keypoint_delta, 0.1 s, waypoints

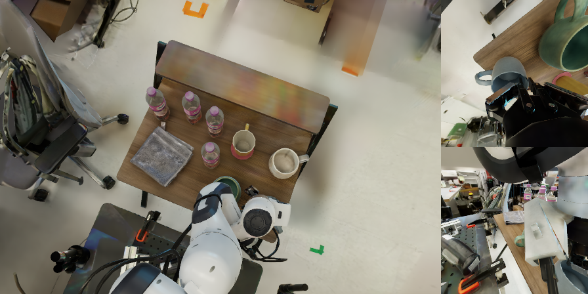R 143 1186 104, 15 96 23, -59 -10 80, 21. Camera 1264, 0 97 24, 100 0 0

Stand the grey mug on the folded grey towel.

R499500500488498516513502483
